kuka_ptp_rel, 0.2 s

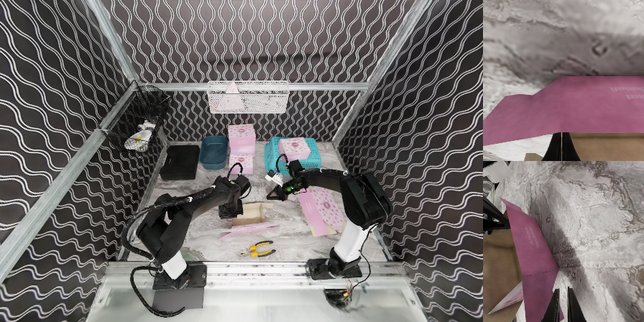R joints 16 108 61 -30 -51 -25, 303 -84 58, -8 78 -62, 70 -40 -59, 7. L joints -42 100 66 -56 1 -46, 220 104 52, -3 0 -100, 7 -100 0, 2. Camera -60 72 799, 63 -3 -78, -5 -100 0

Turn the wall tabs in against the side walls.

R: PTP_REL {A1 -0.15, A2 -5.51, A3 -11.06, A4 12.70, A5 1.54, A6 10.42}
R: GRIP(0.0)
L: GRIP(0.0)
